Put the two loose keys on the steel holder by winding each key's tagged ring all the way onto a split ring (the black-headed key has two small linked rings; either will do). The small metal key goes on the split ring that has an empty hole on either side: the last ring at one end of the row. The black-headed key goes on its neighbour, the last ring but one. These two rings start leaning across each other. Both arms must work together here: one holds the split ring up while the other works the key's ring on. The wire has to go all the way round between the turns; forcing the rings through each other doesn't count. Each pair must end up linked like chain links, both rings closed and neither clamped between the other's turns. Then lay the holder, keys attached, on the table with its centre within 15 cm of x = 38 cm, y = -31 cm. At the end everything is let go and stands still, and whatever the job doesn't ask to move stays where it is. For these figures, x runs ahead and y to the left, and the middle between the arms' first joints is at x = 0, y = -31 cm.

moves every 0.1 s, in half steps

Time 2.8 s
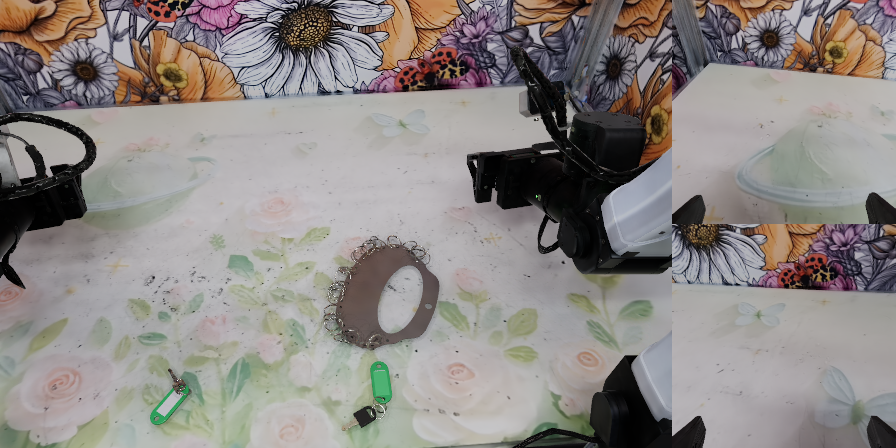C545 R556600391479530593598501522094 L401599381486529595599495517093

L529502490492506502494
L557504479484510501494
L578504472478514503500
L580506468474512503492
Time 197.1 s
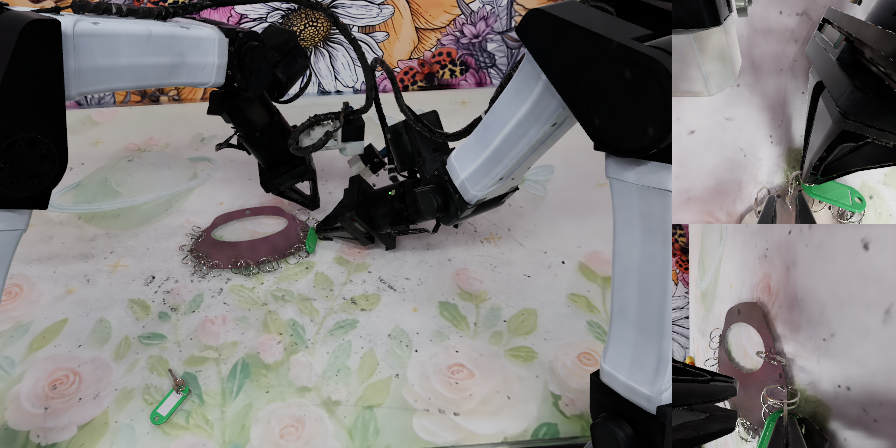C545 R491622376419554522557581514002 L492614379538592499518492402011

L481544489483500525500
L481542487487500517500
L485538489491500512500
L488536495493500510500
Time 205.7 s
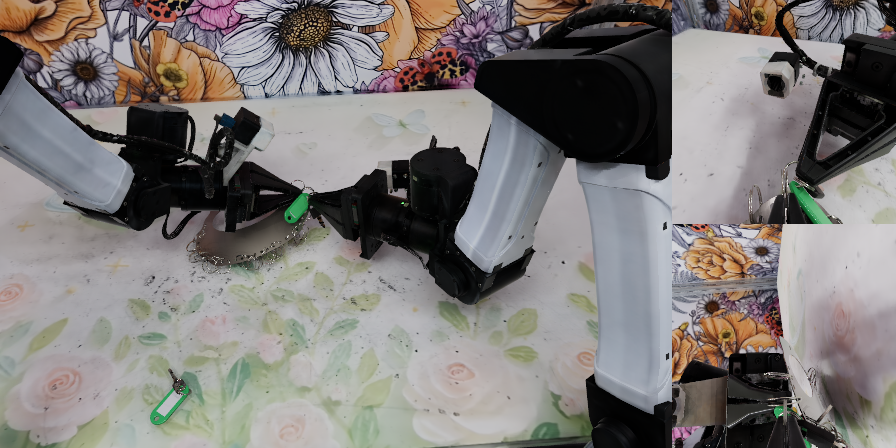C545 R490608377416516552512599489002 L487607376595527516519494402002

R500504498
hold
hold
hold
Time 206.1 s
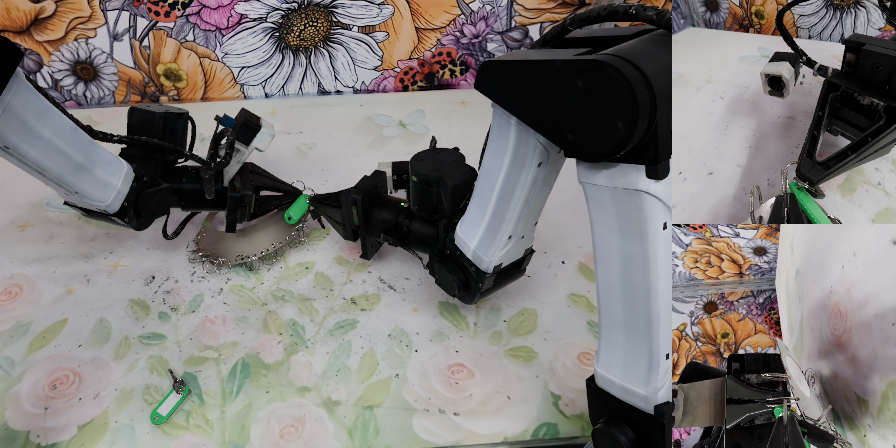C545 R490608377416517552512599488002 L487607376595527516519494402002

L500496502
L500496502
L500496502
L500496502
L500496502
L500496502
L500496502
R492484496502504504500 L494482500502500496500
R486470493504508508500 L486468495504500494500
R480456493503512512500 L480454493506500492500
R474438495507514516500 L478436491509500488500
R472424496509516521500 L476422495511502487500
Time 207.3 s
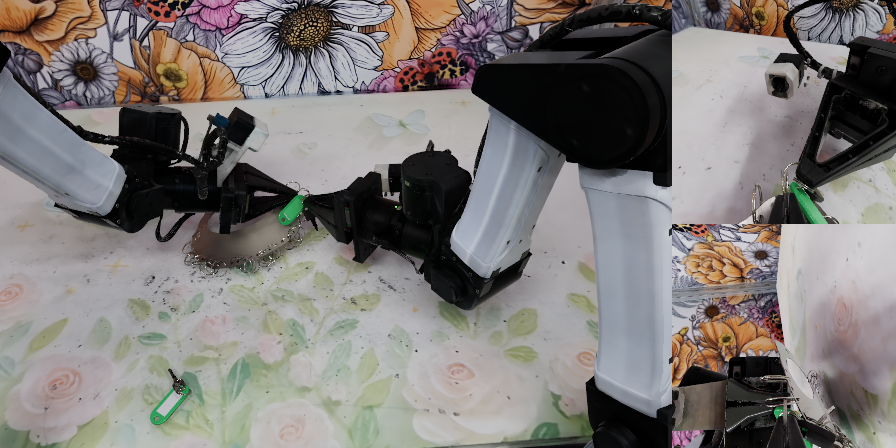C545 R488606375418516555511599488002 L485605375595526517520493402002

R474420497509516523500 L478420493513502487500
R474422495507516522500 L480420491513504487500
R474424493507516522500 L478420491513502485500
R474424493507516522500 L479420489513504485500
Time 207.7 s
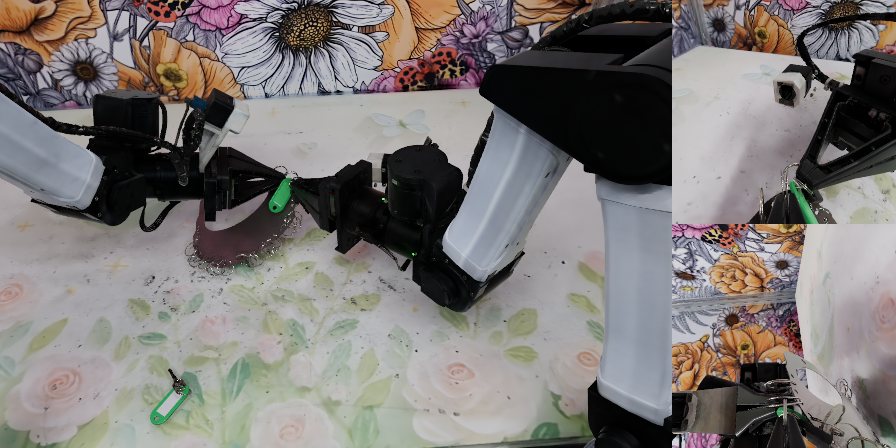C545 R485598375422509562504599490002 L482597374596521518520494402002

R474426493505514522500 L479420489513504485500
R480432495505512520500 L484428491513504487500
R484440497503508518500 L488434495511502489500
R486448499501506516500 L492442496511502489500
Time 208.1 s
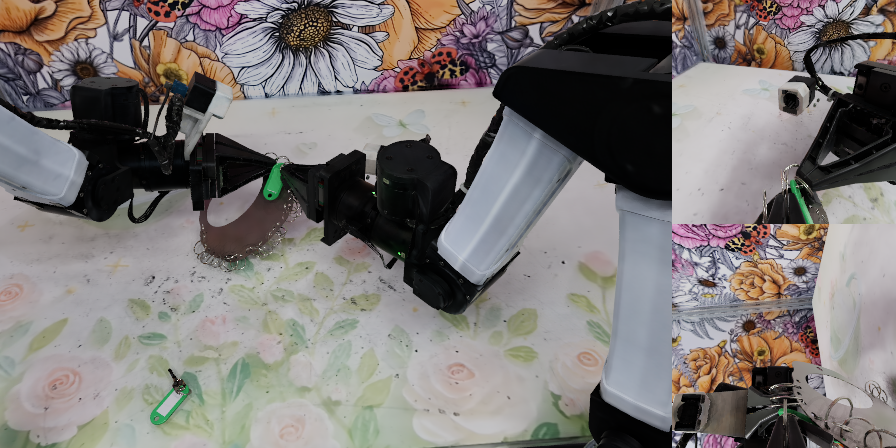C545 R483591374425503566498600493002 L480591373597516518519495402002

R486454499501504516500 L492446496509500490500
R486454497501504516500 L492446496509500490500
R486452497503504516500 L490444495509502490500
R486450497503504516500 L492442496511502489500
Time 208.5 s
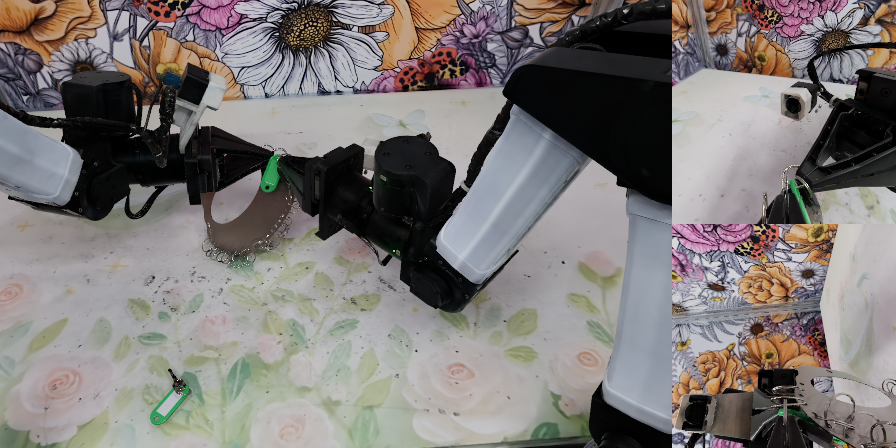C545 R482588374427501568494600493002 L479587373597513518519494402002

R486450497501504516500 L490442495511502489500
R486452495501504514500 L492442496511502489500
R486452495501504514500 L490442493511500491500
R486452495501502514500 L490442493511500491500
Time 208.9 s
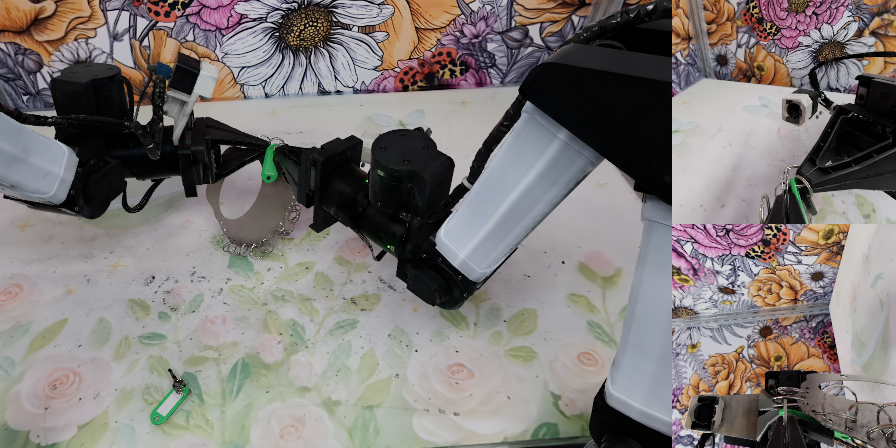C545 R482584373428498570491599494002 L479583373598510518518494402002

R484454495501502514500 L490442493511500491500
R486456495501502514500 L492444496511500491500
R486458495501502514500 L492446496511500491500
R486458495499502514500 L492444494511500491500
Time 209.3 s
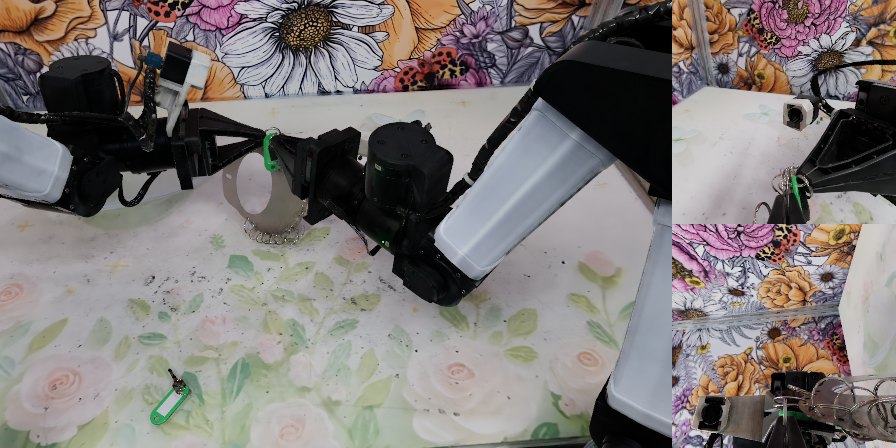C545 R481580373430495571488599495002 L478580373598507518518494402002

R484456495499502514500 L490444493511500491500
R486462495499502514500 L492448494510500493500
R488470495499500512500 L492456496510500495500
R490478495499500510500 L494464496508498494500
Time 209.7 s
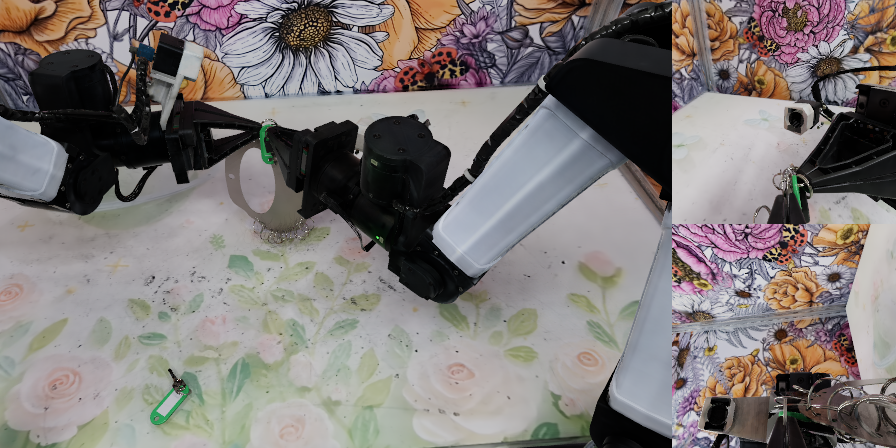C545 R480577373431493572485599496002 L478577372598505518518494402002

R490480495500500508500 L494466498510498495500
R492480496500500508500 L494466498510498497500
R492480496500498508500 L494466498510498497500
R492484496500498506500 L496470498510500497500
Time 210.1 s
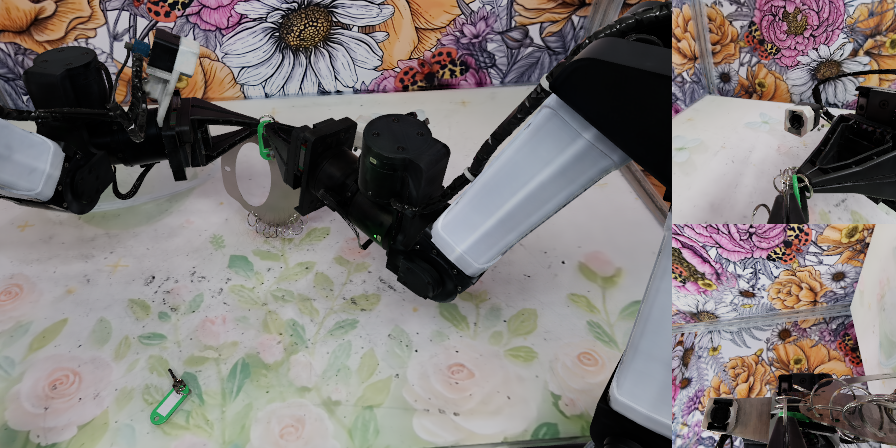C545 R480575373431491572483598496002 L477575372598503518519495402002

R494492498 L498478498508500496500
R496504498 L500488500
R496508498 L500494500
R498512498
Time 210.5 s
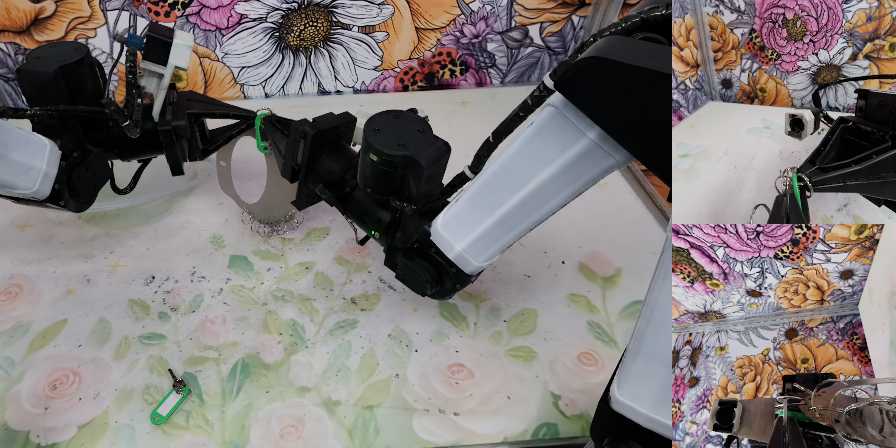C545 R480573373432488572480598497002 L477573372598502519519497402002

R498512498
R498512498
R498512498
R498512498
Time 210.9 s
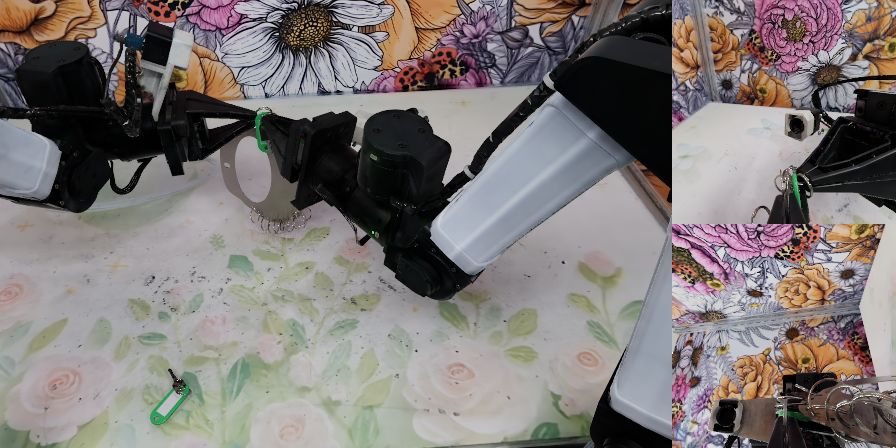C545 R480573373432488572480598497002 L477573372598502519519498402002

R498510498
R498510498
R498510498
R498508498
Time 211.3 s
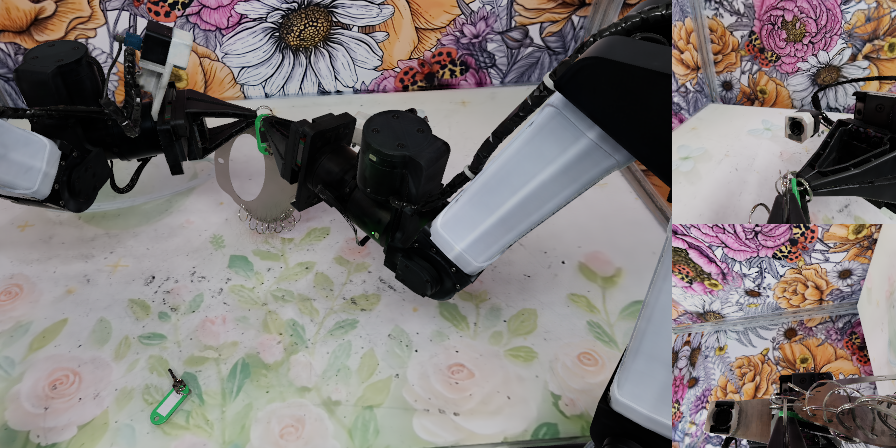C545 R480573373432489572481598496002 L477573372598501519519498402003

R498506498
R500504498
R500504498
R500504498
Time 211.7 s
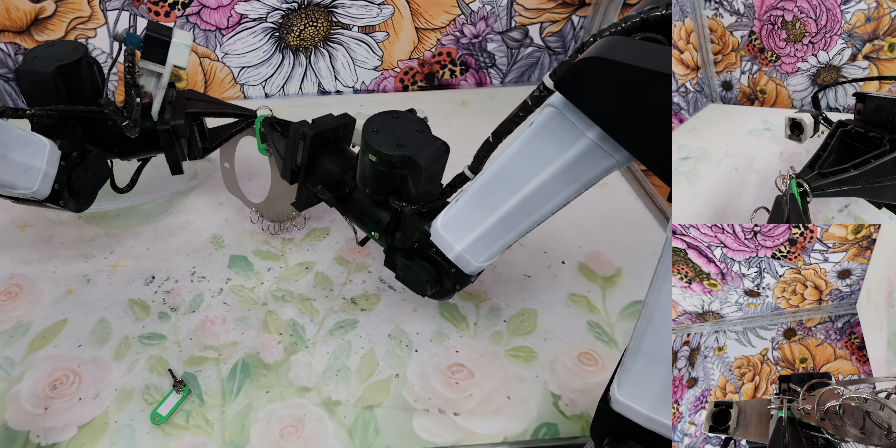C545 R479574373432489572481598496002 L477573372598501518519498402003

R500504498
hold
hold
hold
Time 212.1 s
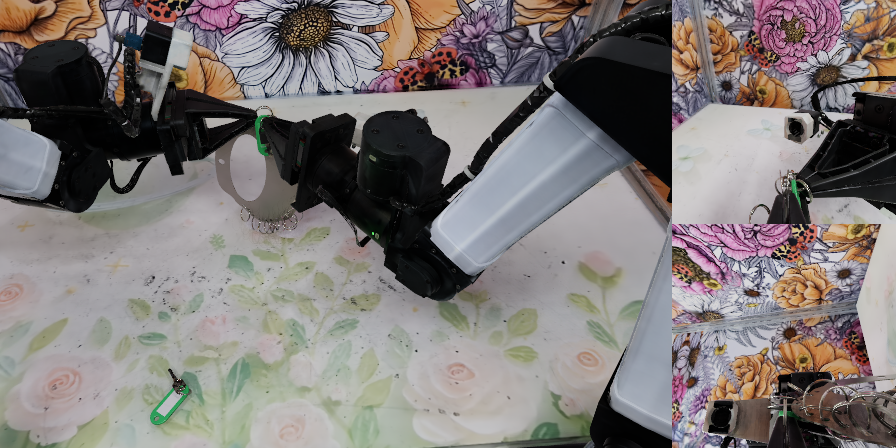C545 R480574373431489572481598496002 L477573372598501518518498402003

hold
hold
hold
hold
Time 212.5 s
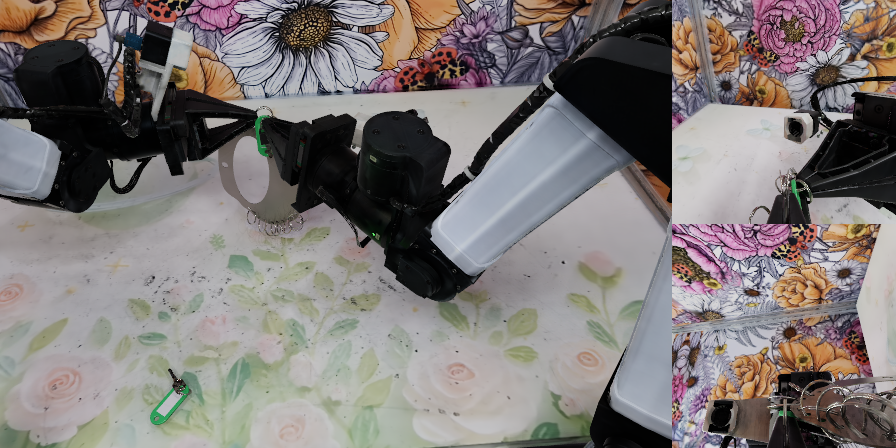C545 R480574373431489572481598496002 L477573372598501518518498402003

hold
hold
hold
hold
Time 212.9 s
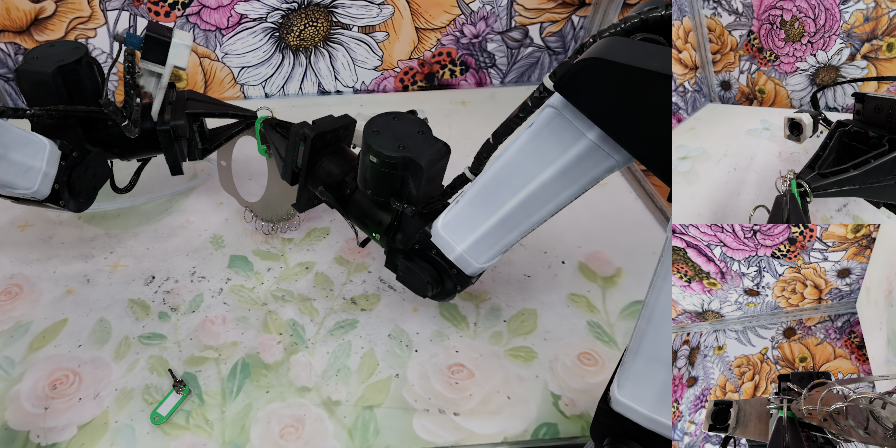C545 R480574373431490572481598496002 L477573372598501518518498402003

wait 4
R502492502 L504492500500500498500
R504482500500500502500 L506482500500498494500
R508468500500498504500 L508470498503498490500
R512456501500498506500 L512458499505496488500
R514446503500498508500 L514448501507496484500
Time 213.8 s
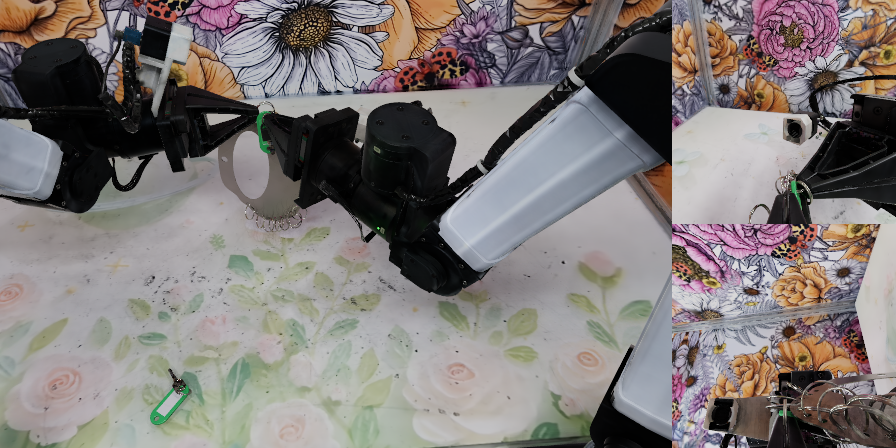C545 R480572372431491571482598495002 L478571371598499518518496402003

R516438503499498510500 L516440501509494482500
R516432503499496512500 L516432501509494478500
R516424505499496514500 L516426503509492478500
R516420507499496516500 L518420505511492477500
